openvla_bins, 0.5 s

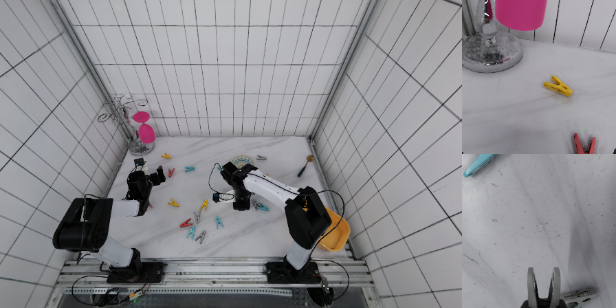R 41 224 850, -2 63 78, 2 -78 63, 16. L -385 77 940, -14 -52 84, 98 -18 5, 92. Camera 887, 0 -64 -77

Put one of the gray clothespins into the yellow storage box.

128 128 128 126 128 128 0 128 128 128 128 128 128 255
